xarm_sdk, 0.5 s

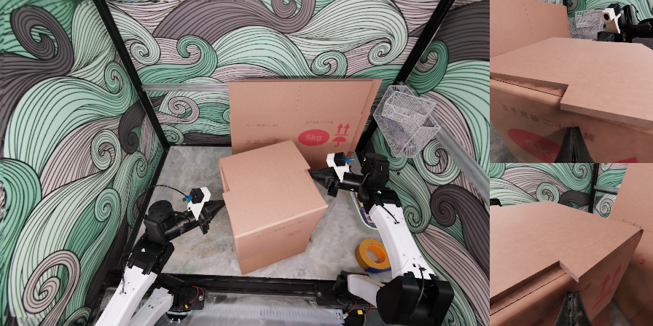R 307 -185 335, 40 90 -14, 91 -40 2, 0. L 211 115 326, 51 -85 -12, -85 -52 1, 0. Camera -110 38 911, 64 0 -77, -2 -100 -2
right.set_servo_cartesian([306.7, -184.6, 335.1, 170.9, -81.7, 75.2])
right.set_gripper_position(0)
left.set_servo_cartesian([211.2, 114.5, 325.9, 175.0, -83.4, -53.7])
left.set_gripper_position(0)

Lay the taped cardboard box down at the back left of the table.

right.set_servo_cartesian([295.3, -167.2, 367.9, 177.1, -81.6, 72.6])
left.set_servo_cartesian([214.2, 103.0, 367.8, 182.6, -84.4, -59.9])
